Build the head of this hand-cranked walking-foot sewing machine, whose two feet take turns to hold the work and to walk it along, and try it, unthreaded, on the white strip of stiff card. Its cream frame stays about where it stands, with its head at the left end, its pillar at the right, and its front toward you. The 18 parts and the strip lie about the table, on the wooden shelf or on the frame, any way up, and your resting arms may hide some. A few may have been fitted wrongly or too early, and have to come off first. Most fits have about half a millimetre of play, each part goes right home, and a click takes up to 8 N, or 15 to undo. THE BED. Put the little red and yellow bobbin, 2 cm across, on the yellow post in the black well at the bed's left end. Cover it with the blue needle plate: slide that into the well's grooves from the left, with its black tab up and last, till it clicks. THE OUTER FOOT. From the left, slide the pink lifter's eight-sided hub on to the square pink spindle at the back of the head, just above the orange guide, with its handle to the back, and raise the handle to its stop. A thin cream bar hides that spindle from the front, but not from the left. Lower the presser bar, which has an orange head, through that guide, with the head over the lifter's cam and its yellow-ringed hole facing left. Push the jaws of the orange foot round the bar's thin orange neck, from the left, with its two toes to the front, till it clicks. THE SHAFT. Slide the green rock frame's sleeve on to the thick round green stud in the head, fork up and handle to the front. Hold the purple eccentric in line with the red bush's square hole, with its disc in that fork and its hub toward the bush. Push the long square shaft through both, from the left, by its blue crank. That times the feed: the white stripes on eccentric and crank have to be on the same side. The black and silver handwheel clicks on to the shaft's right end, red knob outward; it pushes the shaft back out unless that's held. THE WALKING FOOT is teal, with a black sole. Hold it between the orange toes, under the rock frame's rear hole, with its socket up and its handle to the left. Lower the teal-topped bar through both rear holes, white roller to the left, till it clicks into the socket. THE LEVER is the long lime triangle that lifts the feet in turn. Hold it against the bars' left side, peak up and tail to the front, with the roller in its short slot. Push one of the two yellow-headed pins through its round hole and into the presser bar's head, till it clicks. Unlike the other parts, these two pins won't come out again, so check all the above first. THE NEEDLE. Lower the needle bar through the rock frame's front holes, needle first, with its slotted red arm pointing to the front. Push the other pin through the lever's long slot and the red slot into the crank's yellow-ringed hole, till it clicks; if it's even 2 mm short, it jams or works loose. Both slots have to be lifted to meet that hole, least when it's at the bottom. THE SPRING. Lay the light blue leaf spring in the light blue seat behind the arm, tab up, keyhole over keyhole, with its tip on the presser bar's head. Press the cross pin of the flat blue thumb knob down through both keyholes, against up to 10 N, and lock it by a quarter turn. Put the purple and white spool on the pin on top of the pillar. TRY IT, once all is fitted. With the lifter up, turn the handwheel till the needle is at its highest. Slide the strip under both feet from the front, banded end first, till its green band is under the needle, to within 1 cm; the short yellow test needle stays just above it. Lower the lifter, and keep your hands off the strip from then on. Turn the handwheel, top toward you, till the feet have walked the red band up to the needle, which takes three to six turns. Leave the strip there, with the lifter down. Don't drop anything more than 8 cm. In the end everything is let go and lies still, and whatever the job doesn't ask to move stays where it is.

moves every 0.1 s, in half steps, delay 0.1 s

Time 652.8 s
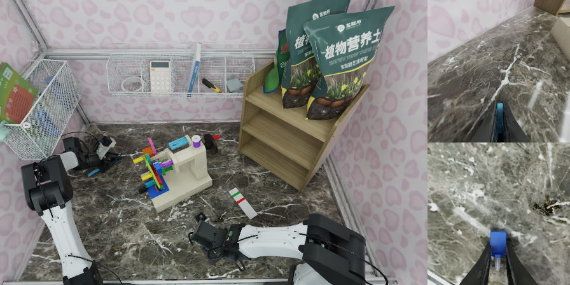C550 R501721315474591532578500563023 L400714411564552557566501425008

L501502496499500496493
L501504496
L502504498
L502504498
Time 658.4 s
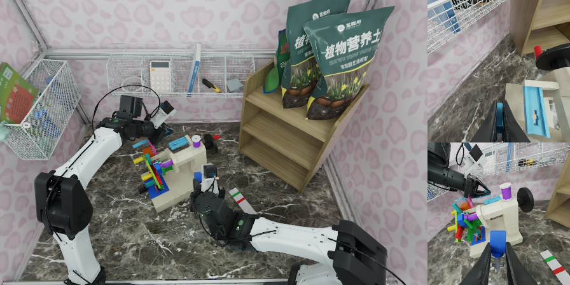C550 R488669352464523590593521531023 L465665403556563553563510423008

L598470437492524481493
L598470437492524481493
L598470437492526481493
L598470437492526481493
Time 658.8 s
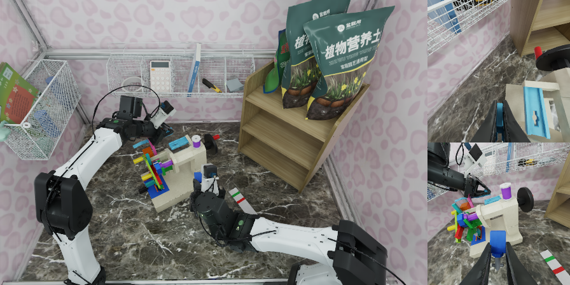C550 R488669352464524590593521531023 L465664404556563554563510423008

L596470436490524481493
L594470436490524481493
L592470434489524482493
L592468434489524482493
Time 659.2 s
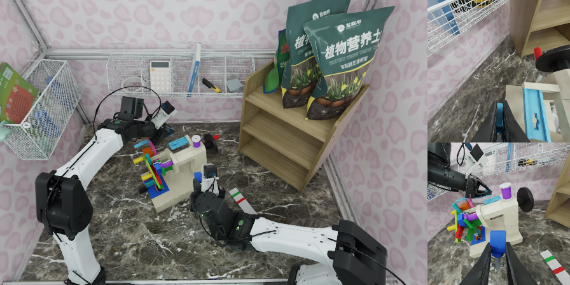C550 R488669352464524590593521531023 L466665404557562554563511423008

L590468435489524482493
L590468435489524482493
L570472450491518485493
L551478466494514491493
L537480479497510492493
L521484490497506496493
L508486501500502498493
L494490513500500500493
L496490509
L501490504500502500493
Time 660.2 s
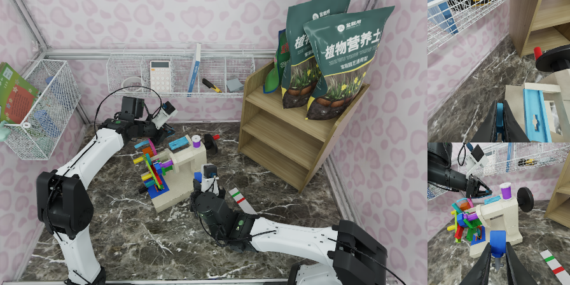C550 R488669352464524590593521531023 L466666404557563553562510422008

L499480504500502500493
L496472509498502500493
L494460513
L491446518
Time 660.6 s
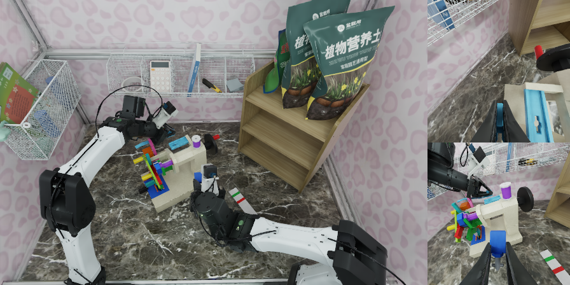C550 R488669352464524590593520531023 L466667404557564551562508422007

L495430515508502499493
L500422510510502498493
L511422502511504496493
L517428495511504496493
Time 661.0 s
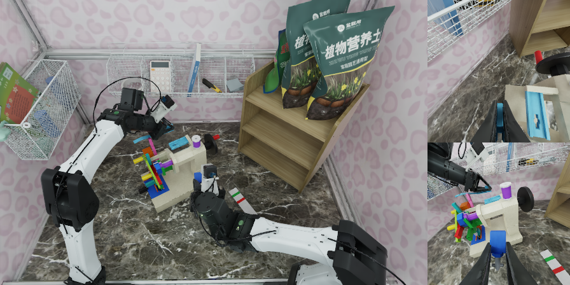C550 R488669352464524590593520531023 L466661406557566550562505422007

L526440485509506494493
L531444480509508494493
L536444473511508492493
L537442471511508492493
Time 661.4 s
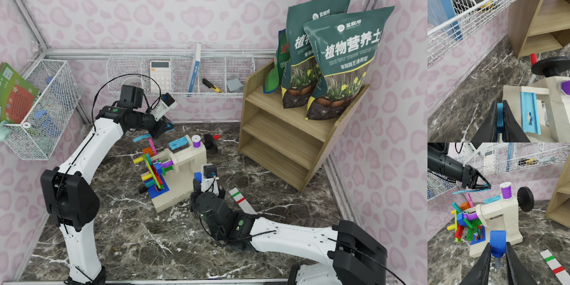C550 R488669352464524590593520531023 L467659404558566548561503421008

L536440465510508490493
L534434463512508490493
L537436459512508490493
L536432461514508489493
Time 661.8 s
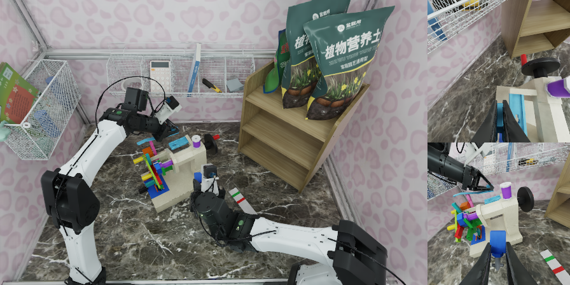C550 R488669352464524590593520531023 L472660400560567544559499419008

L535430467516508489493
L533428471518508489493
L530440484520506488493
L525452493523504490493
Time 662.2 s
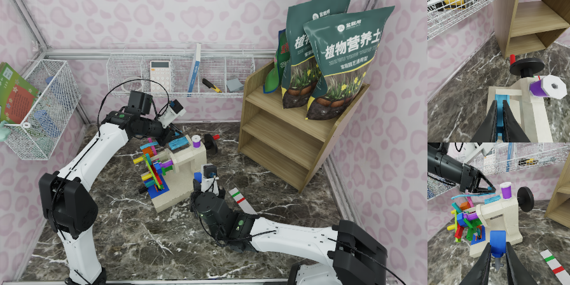C550 R488669352464524590593520531023 L476660394563567540556496418008

L521462502523502492493
L518460509523502492493
L516452511525502491493
L514452510523502494493
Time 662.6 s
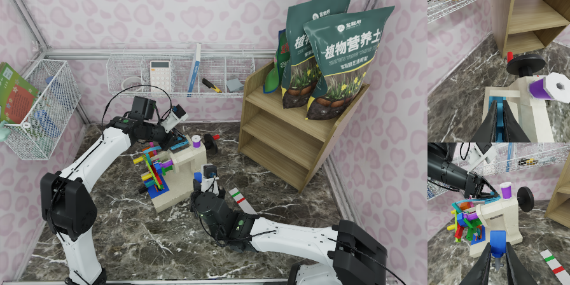C550 R488669352464524590593520531023 L477664394564566539556495417008

L513456504519502494493
L510462500517502495493
L510470498514502497493
L509474496512502498493
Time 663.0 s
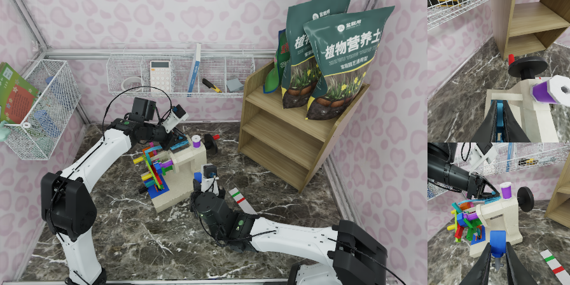C550 R488669352464524590593520531023 L478664395565564541556497417008

L509472494510502498493
L509468494510502498493
L509468494510502498493
L509468494510502498493
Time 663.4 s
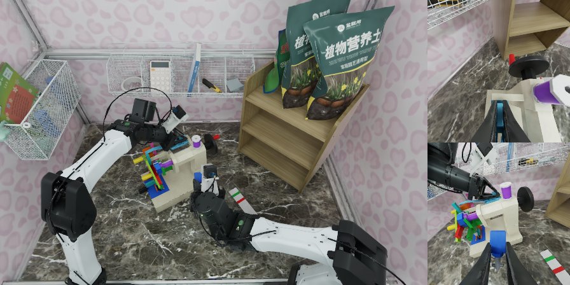C550 R488669352464524590593520531023 L478665395565563542556497417008

L509468494510502498493
L509468494510502498493
L507468495510500498493
L507468495510502498493
L507470495508502497493
L508476497506502497493
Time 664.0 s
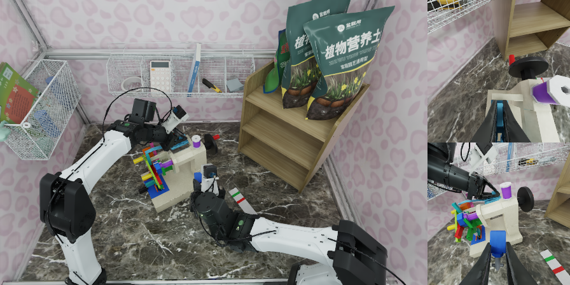C550 R488669352464524590593520531023 L478664394565563543556499417008

L500486502
L494494509
L494496509
L495496507
L497496507
L497496507
L497496507
L497496507
L497498507
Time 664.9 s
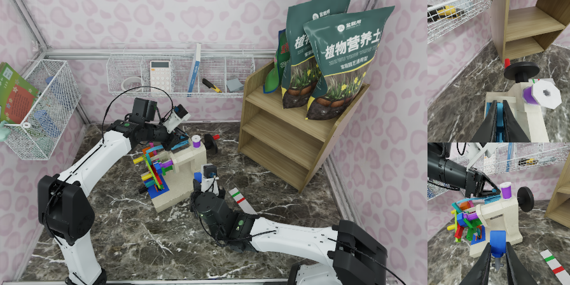C550 R488669352464524590593520531023 L480661393566561543555500416008

L497502505
L498504502
L500504502
L500504502
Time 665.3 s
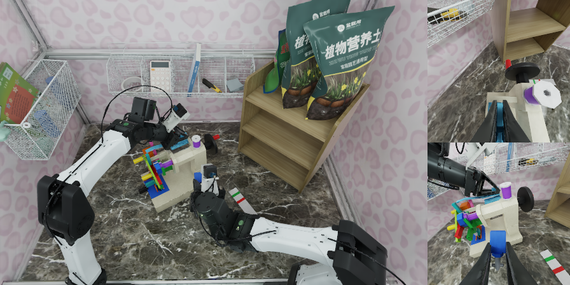C550 R488669352464524590593520531023 L479661393566561544555501416008

L500504502
L500504502
L500504502
L497508505
L494510509
L492514514502498502493
L492518514
L494524511500498502493
L495528507
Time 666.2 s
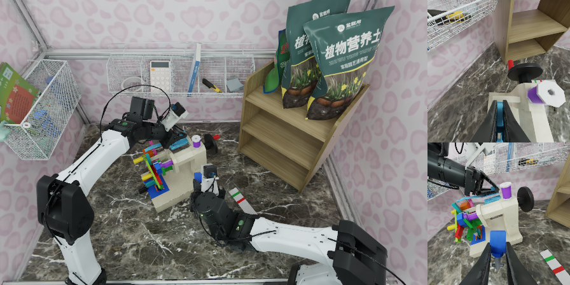C550 R488669352464524590593520531023 L478660395566560545556501417008

L496530503
L498532500495500505493
L498532498495500505493
L498532498495500505493
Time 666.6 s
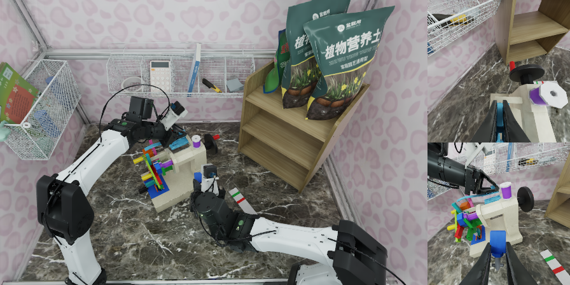C550 R488669352464524590593520531023 L478659396566559546556502417008

L498532498495500505493
L498528498494500503493
L498522500
L498510500
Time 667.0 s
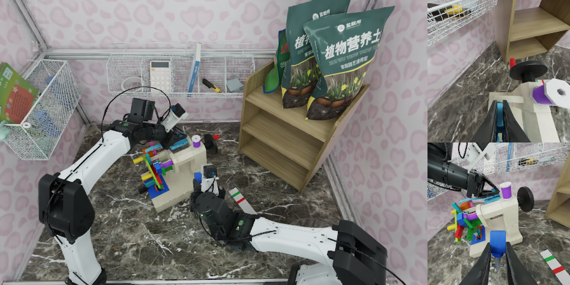C550 R488669352464524590593520531023 L478662396566560545556501417008

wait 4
L498496500
L498494500
L498494500
L498494500
L500494498
L500494498
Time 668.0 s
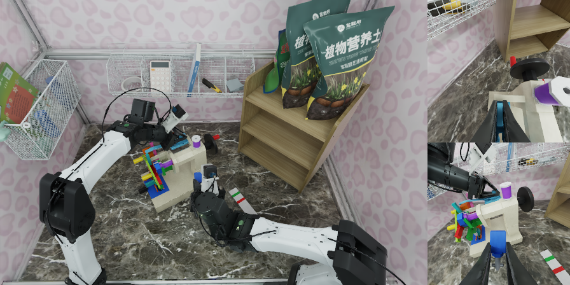C550 R488669352464524590593520531023 L478664396565561544556500417008

L500494498
L500494498
L500494498
L500494498
L500494498
L500494498
L500494498
L500494498
L500494498
L500494500
L500494500
L500492500
L500492500
L500492500
L500494500
L500494500
L500494500
L500494500
L500496500
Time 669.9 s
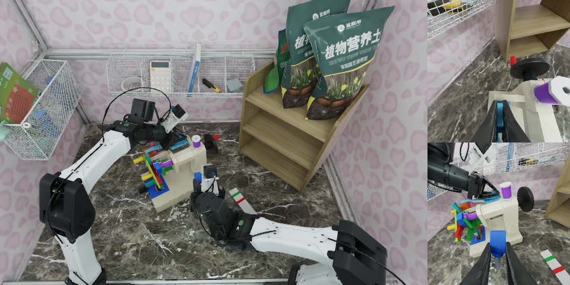C550 R488669352464524590593520531023 L478664396565561544556500417008

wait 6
L506500499
L510502498
L512504500
L512506500
L510508500
